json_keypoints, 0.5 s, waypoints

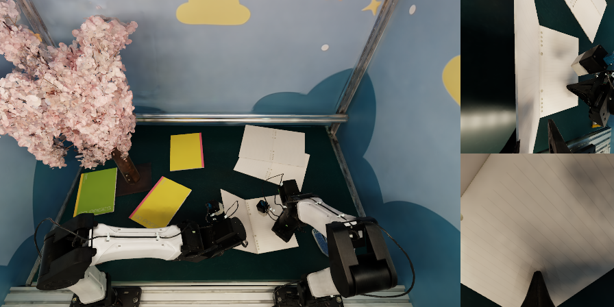R 220 -251 16, 10 10 -99, 80 -60 2, 0. L 174 -83 105, 48 -42 -77, 14 -83 54, 26. Camera -130 -63 885, 63 -1 -78, 0 -100 1
{"right": {"points": [208.8, -262.9, 134.8, 212.3, -245.0, 15.8, 228.2, -257.0, 16.1]}, "left": {"points": [116.2, -31.9, 197.4, 177.1, -101.7, 117.8, 170.8, -63.6, 92.8]}}

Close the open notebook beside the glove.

{"right": {"points": [203.5, -263.9, 146.7, 204.8, -245.3, 27.8, 220.9, -257.3, 27.8]}, "left": {"points": [112.7, -46.2, 208.1, 181.6, -99.7, 124.3, 177.2, -73.2, 109.4]}}
